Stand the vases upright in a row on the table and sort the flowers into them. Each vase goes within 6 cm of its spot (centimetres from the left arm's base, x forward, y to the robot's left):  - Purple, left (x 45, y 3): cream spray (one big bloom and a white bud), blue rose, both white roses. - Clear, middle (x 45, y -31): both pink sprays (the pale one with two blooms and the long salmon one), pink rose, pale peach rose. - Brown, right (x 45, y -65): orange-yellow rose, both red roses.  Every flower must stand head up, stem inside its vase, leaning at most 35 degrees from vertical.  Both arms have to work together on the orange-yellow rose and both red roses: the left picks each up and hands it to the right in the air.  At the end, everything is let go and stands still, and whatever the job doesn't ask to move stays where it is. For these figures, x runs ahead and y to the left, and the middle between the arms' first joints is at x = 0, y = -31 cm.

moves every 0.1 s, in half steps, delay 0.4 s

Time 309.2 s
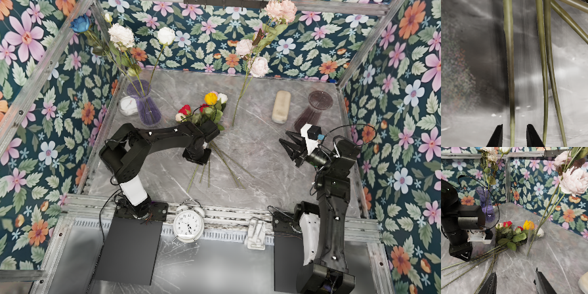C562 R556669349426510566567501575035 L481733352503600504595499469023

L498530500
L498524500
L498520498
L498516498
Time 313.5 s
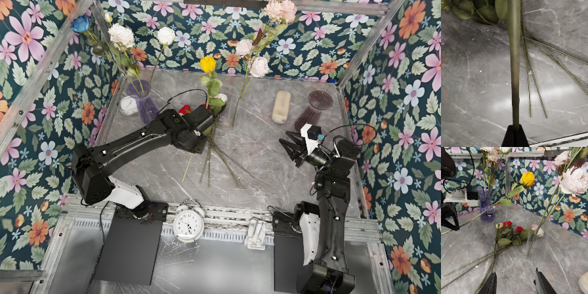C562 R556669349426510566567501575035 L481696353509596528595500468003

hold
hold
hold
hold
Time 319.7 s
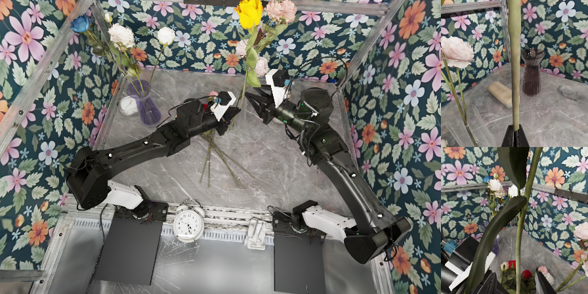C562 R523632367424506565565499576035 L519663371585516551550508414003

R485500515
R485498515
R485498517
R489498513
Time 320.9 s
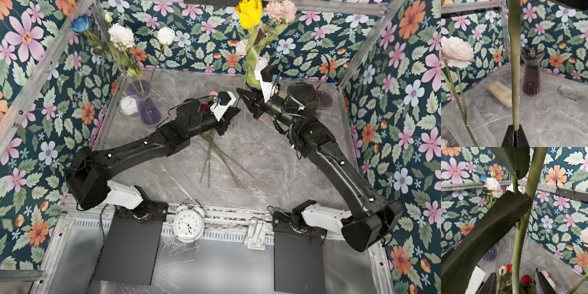C562 R518635372425506565566499576035 L519663371585516551550508414003

hold
R500500500502500500465
R500500500502500500465
R500500500500500500486
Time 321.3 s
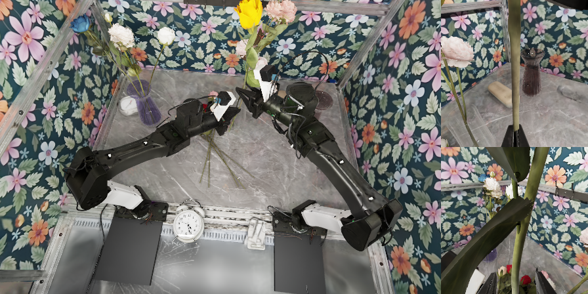C562 R518635372425506566566499575035 L519663371585516551550508414003

hold
hold
hold
hold
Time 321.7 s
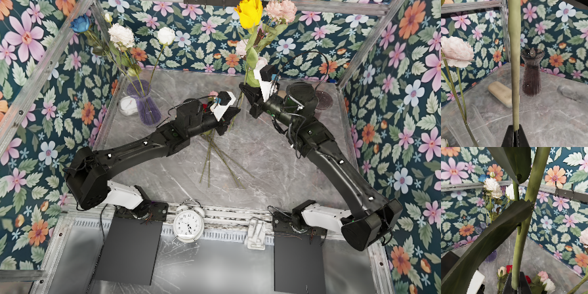C562 R518635372425506566566498575003 L519663371585516551550508414003

hold
L500500500500500500527
L500498500500500500527
L500500500500500500519
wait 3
R514496503500504500499 L487498493
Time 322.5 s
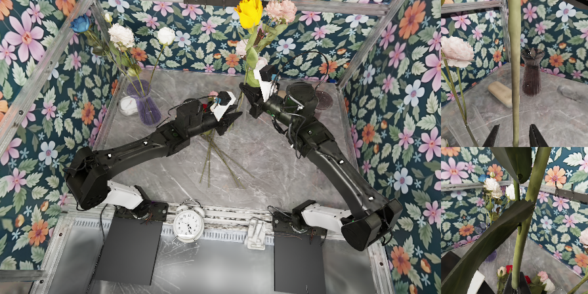C562 R518635372425506566566498575002 L519663371585516551550508414029

R527490506500510498499 L473496484
R555480510500520498499 L456498477498498502491
R577472512498528496499 L446500476494496504491
R587468510498530496499 L448508478492496505494
R589466508498530494499 L461528489485494511500
R591472507495530492499 L472548500477490514500
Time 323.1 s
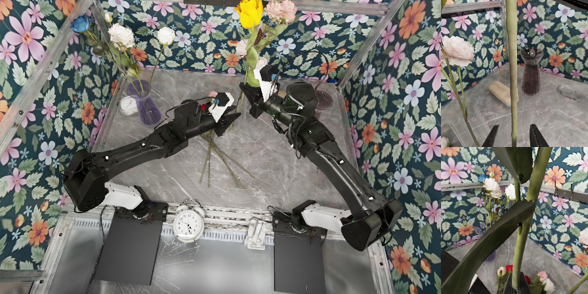C562 R519634373427506568568498574002 L516662369584515551551508414026

R593478509493532490499 L481558509471486518500
R595482509493532490499 L481560515469484518500
R595482507493532490499 L481556519469480518500
R595482507491534493499 L485548521471480516500
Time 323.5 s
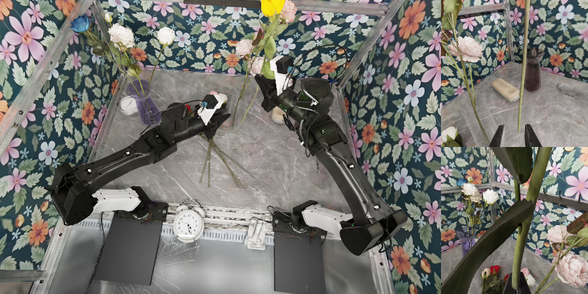C562 R532627376438506579579497562002 L509661365583518553552507415020

R595480507491534493499 L488544525471478516500
R593482507491532493499 L490544525471478516500
R593488511489532493499 L490546523469478518500
R589496516487532491499 L490548523469478518500
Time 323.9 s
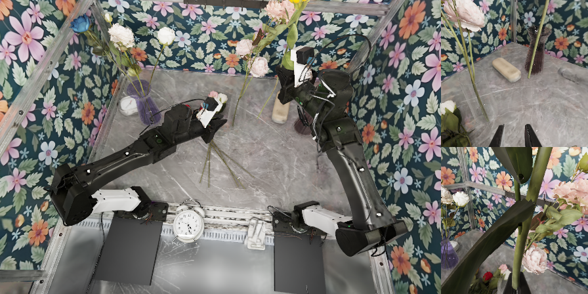C562 R547622379453508588588495547002 L506670366577533555558500419020

R589498518487532491499 L487548521469478518500
R589496516487532493499 L487550521469478518500
R593492513489534493499 L485550519469478518500
R591490513489534493499 L485550519469478518500
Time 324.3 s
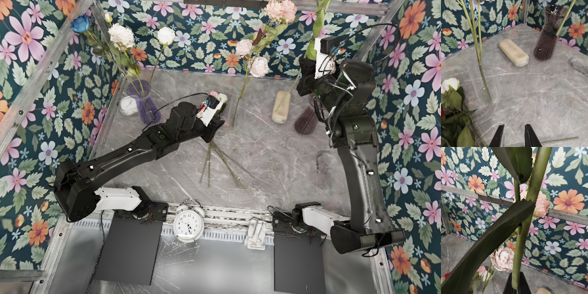C562 R561615381470509595595493531002 L504676369568546557566494425020

R591490511489532493499 L485550519469478518500
R591492513488532495499 L483550519469478518500
R593494513488532495499 L481552521469478520500
R589494514488532495499 L479552520469478520500
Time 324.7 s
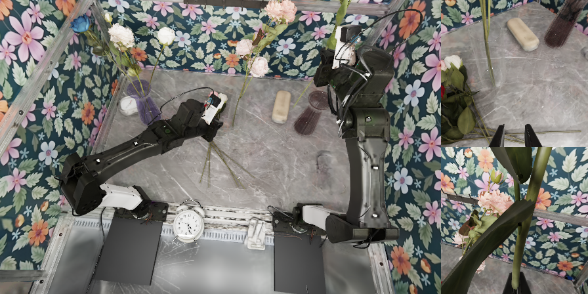C562 R576610384487511599599490514003 L503683370559560555573490432020

R584504528490530495499 L477558520466476523500
R579514542490528497499 L475564520462472525500
R559524536490520497499 L477552516469478520500
R541534547490512499499 L475556514470476522500
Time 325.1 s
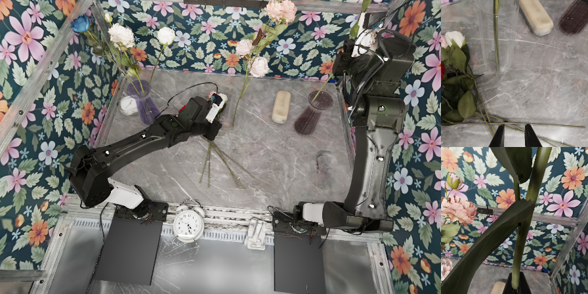C562 R590605387504512599599488497003 L501689373549571550579487440020

R530536554494506498499 L473558512466476523500
R521526547 L477548514471478520500
R519518541 L473558514468476522500
R516512533 L469566510462474527500
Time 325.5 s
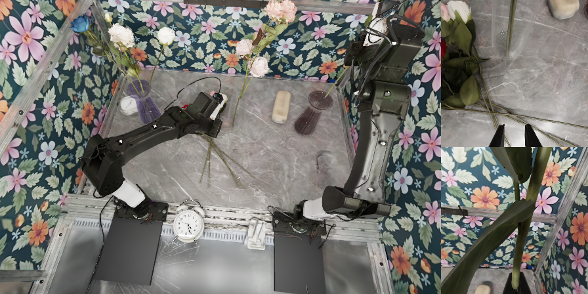C562 R599607395515516598598486487003 L500697375538582543586486450020

R514506521 L469572516456472529500
R513506515 L467580512452470532500
R511508509 L462582505450470532500
R510506505 L462576497452472532500
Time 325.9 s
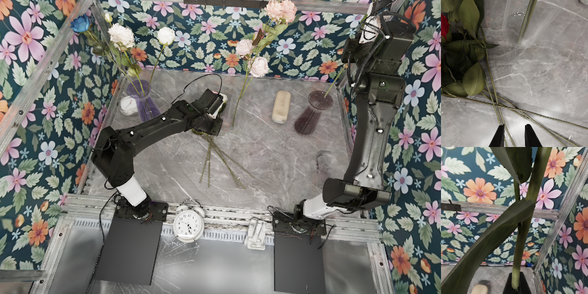C562 R600610401515517597598486487003 L498703378528590534591487461020

R510506503 L465558488460478525500
R510508503 L469552482465482521500
R508508503 L472546480471486516500
R506510504 L477546484475488516500
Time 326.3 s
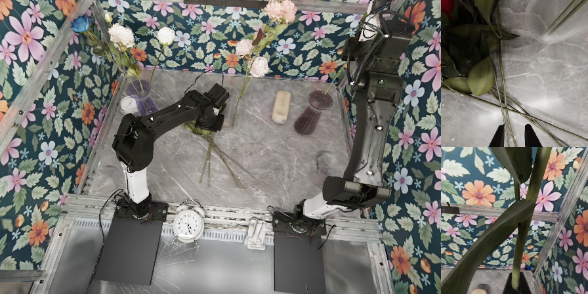C562 R601610403515516598598486487003 L496714383511598518597493477020

R502510504 L477546486475490514500
R502508504 L479542487477490514500
R500506502 L479538487481492511500
L481536485483494511500
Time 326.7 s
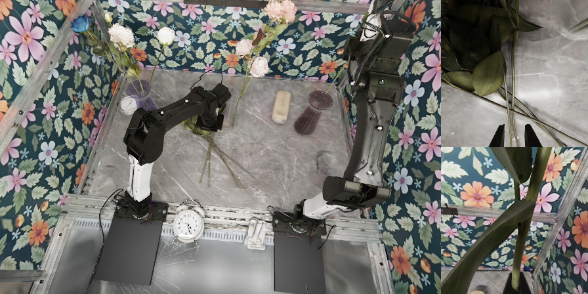C562 R602610403516515597598486486003 L495718383506599511598496483020

L483536485485494511500
L483538485483494511500
R500496498 L483536485485496509500
R500496498 L483530485485496509500
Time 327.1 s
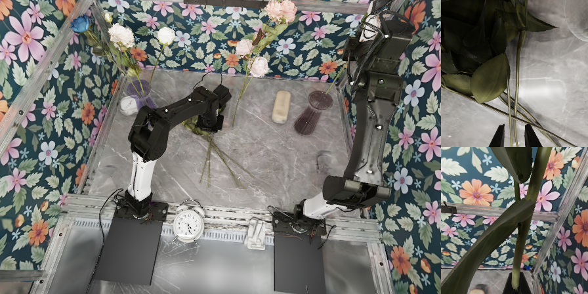C562 R602612404516517597598486486003 L494721384504600508599497485020

R500496498 L483524485487496509500
R500496498 L483524485487496509500
R500496498 L483524485487496509500
R500496498 L483524485487496509500
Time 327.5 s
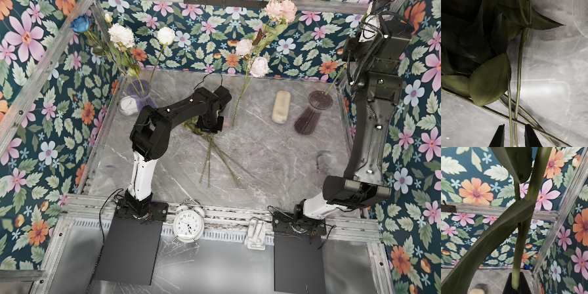C562 R602612404516517597598486486003 L494723384503600506599498486020

R500496498 L485520487488498507500
R500496498 L489510489490498505500
R498496498 L493500492
R498496498 L498498496
R498496498
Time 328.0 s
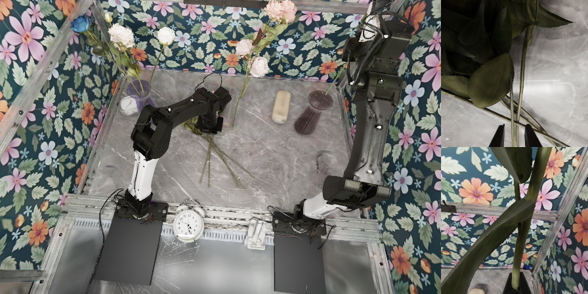C562 R602612404516517597598486486003 L493726383501600503599499487020

R498496498
R498496498
R498496498
R498496498
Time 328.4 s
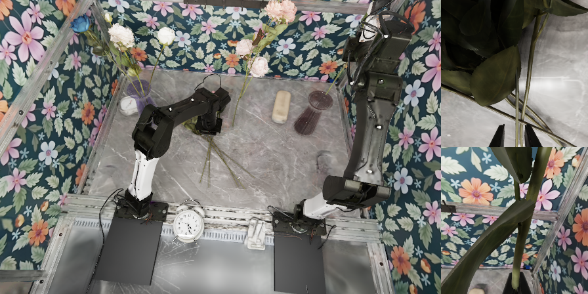C562 R602612404516517597598486486003 L492726382500600500599500488020

R498496498
hold
hold
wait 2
R500514500
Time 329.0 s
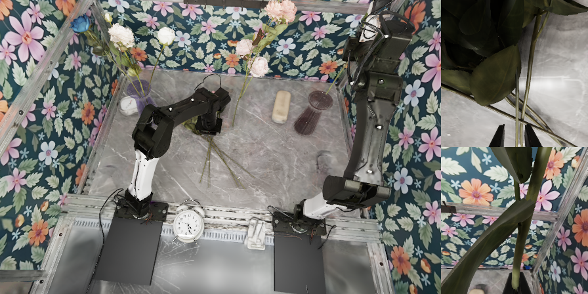C562 R602611403516516597598485486003 L492726382500600500599500488020

R500524500498500502499
R500554502496502504499
R500574500
R500558498
R500552502506502504499
R500546506510500503499
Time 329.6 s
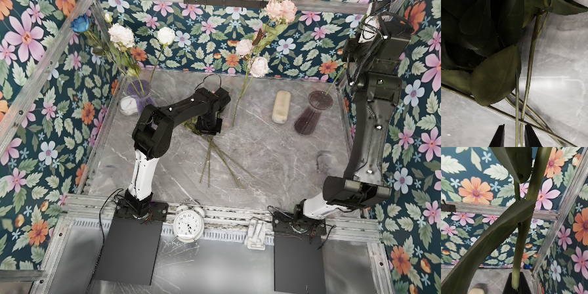C562 R602617404517520597598486486003 L492726382500600500599500488020

R500556504508500503499
R501564510506500504499
R497564514506500504499
R497566516504500504499
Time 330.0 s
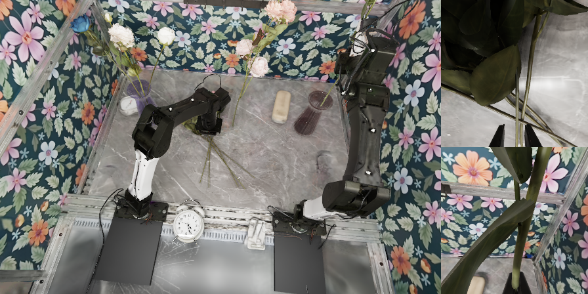C562 R603629404517523596598486486003 L492726382500600500599500488020

R497542510506500502499
R495542510506500502499
R495552514506498502499
R493576517500498504499
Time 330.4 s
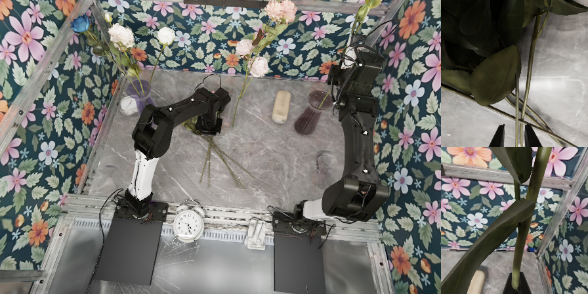C562 R604644406517526595598487486003 L492726382500600500599500488020

R493560513
R493562517 L502500500
R493570519500498504499 L504500500
R495586520 L506500502
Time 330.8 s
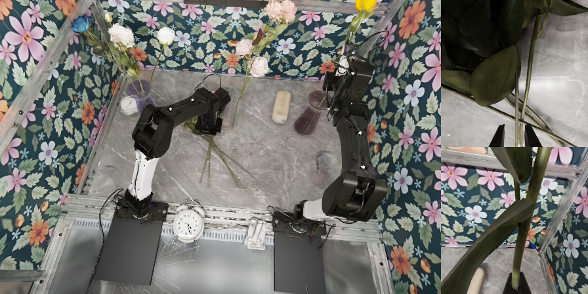C562 R604652408517527595598487486003 L492726382500600500599500488020

R495570516496498504499 L504500500
R493558511 L508504499
R492546507 L508508497500498502500
R490548505 L510510497
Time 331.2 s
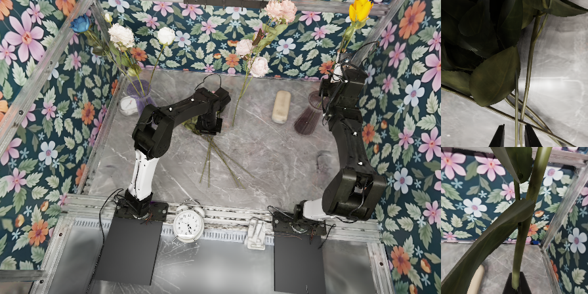C562 R604661409517528595598487486003 L492726382500600501599500488020

R490546505 L510508497
R490538505 L508512499
R492530503 L508514499
R492528501 L506518498
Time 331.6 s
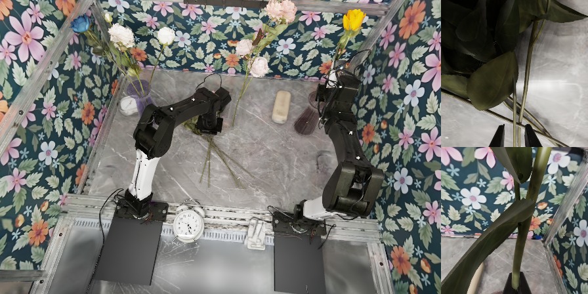C562 R604669410517528594598487487003 L493727383500600500599500489020

R492530501 L506522496
R492530501 L503520492
R494530500496500504499 L499526488
R494528500496500504499 L497528486
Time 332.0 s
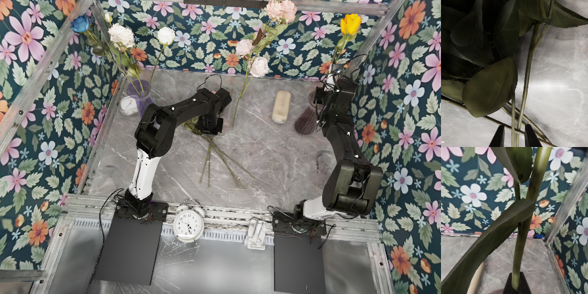C562 R604670410516527595598487487003 L493728384501600501599500490020

R492528501496500504499 L497524486
R492528501496500504499 L499520486
R492528501496500504499 L499514486
R496526500496500504499 L497512486
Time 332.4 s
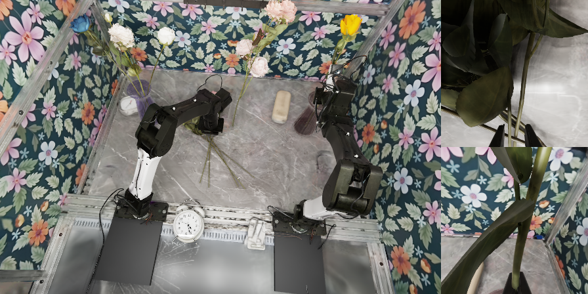C562 R604670410516527595598487487003 L494730384501600502599499490020

R498514500 L497512484
L497512484
L497510486
L499506492
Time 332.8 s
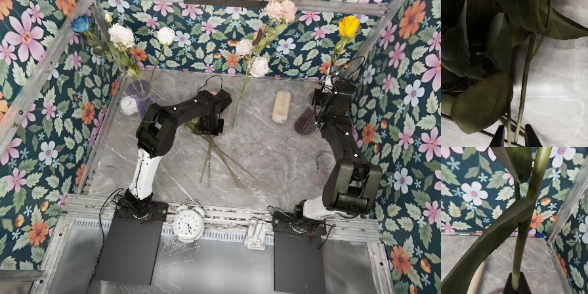C562 R603673410516529594598488487003 L494731385501600502599499490020

hold
hold
hold
hold
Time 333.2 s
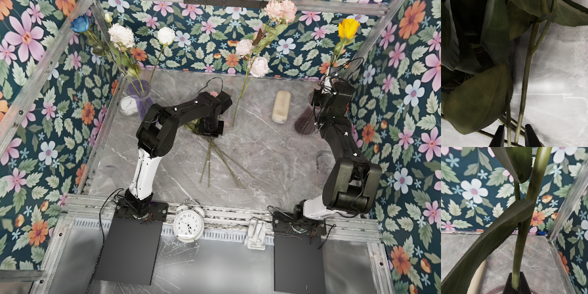C562 R603674411516529594598489487003 L494732383500600501599500489020

hold
hold
R500500498500500500528 L498502500
R500500498498498500528 L498504500
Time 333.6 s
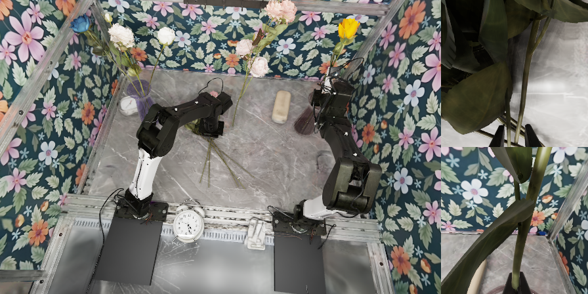C562 R603674411516529594598489487003 L494732383500600501599500489020

R500500498498498500519
hold
L500500502502500500480
L500500502502500500480
L500498500500500500494
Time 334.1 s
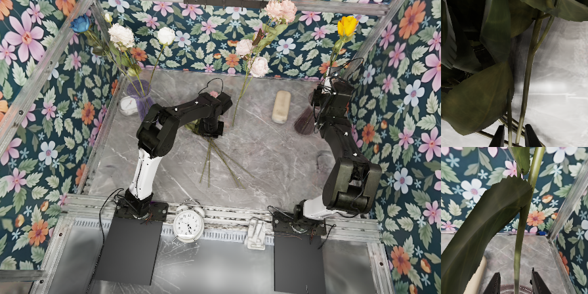C562 R603674410516529594598489487029 L494733382499600501599501489020

hold
hold
R500494500
R500494500
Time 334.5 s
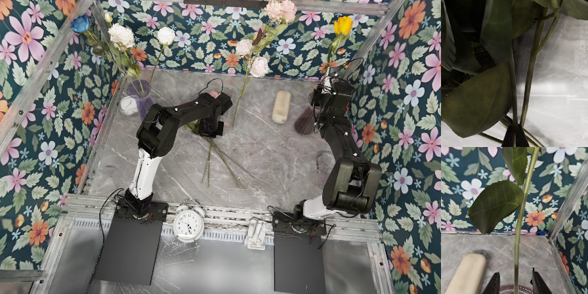C562 R603674410516529594599489487029 L494733383499600501599501489003

R500492500
R497488488 L500486500
R494486474 L500474500
R484486447504496500505 L502444500504500498498
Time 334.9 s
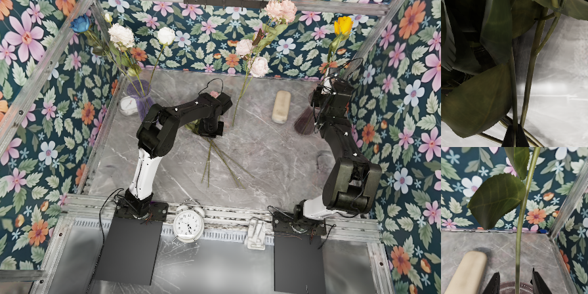C562 R602675410515530594599489488029 L494733383499600501599501489003

R475490426504492500505 L502416502506500498498
R475504432500490502500 L504412504508500497498
R470508442498484502500 L504392504518500495498
R466516448498478504500 L502380502524500494498
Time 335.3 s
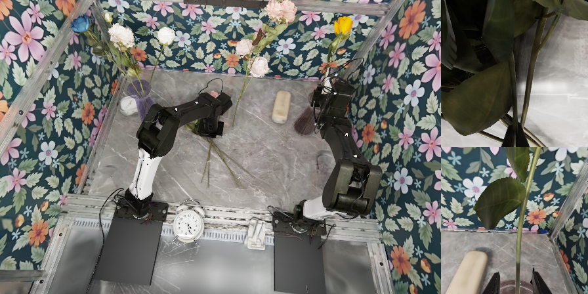C562 R602672408515529595599489488031 L493732382498600500599502489003

R460524445496474506500 L500370502528500494498
R469522456496480504500 L500390506524500494498
R463516459498476504500 L501394508526500494498
R459518455498474506500 L496394506526498496498
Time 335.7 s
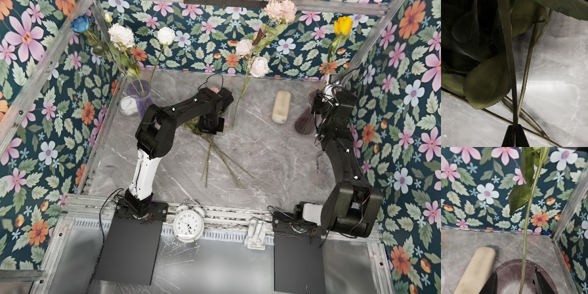C562 R597669397508526596599490495034 L494723382498600503599502489003

R454522445498470506500 L498382504530500494498
R463520459496476506500 L500394506527500492498
R457518455498470506500 L498404506526498492498
R448522446496466506500 L496418506522498494498
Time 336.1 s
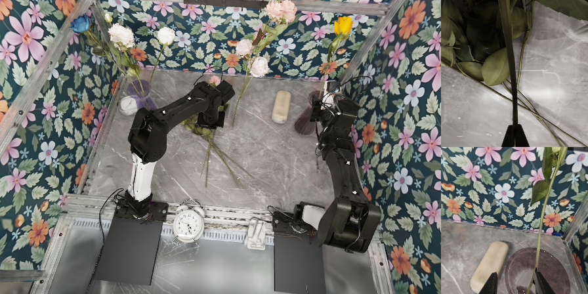C562 R590669389494524597599492508034 L494709383499599514599502488003

R452528445496468506500 L498432506518498495498
R446522440499464508500 L498442506516498495498
R441522438497460508500 L498450506514498493498
R448526446495466508500 L498454506514500493498
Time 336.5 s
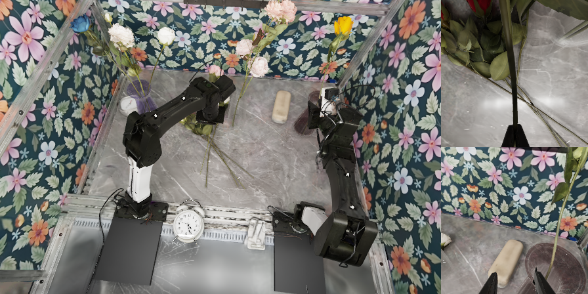C562 R585669383482522596598494520034 L494700382500598521599503488003

R442524442495462508500 L500456506514500493498
R439528436495460508500 L500456506514500493498
R448530444493466509500 L502456506512500493498
R446530440495464508500 L502462506512500493498
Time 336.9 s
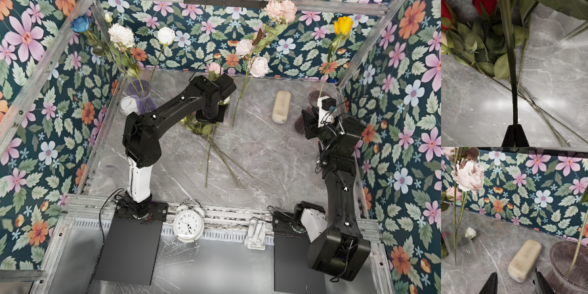C562 R577667374465518592593495536034 L494699383499597522599504489003

R444528440493462511500 L502474506508500495498
R450530443493466511500 L502492502
R454528449493468509500 L504502502
R463530457491472509500 L504504502
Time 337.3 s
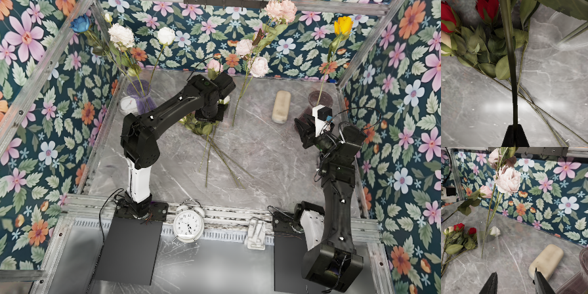C562 R569666365450514585586496551034 L494694383501596527599502489003

R469530464489476509500 L502504504
R474532472488480507500 L502504504
R480532477488486507500 L502504504
R485530481488488507500 L502504504
